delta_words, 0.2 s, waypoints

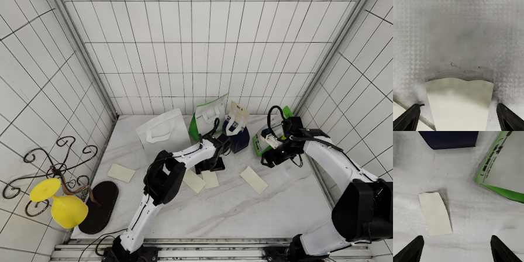R 331 669 402, -16 95 25, 87 2 49, 82. L 59 787 405, -3 100 8, 98 2 19, 90. Camera 803, 0 77 64, 100 0 0

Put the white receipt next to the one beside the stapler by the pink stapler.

R right 28 up 44 away 24 cw 9 tipleft 8 open 1 L left 3 down 13 away 1 tipnear 1 close 5
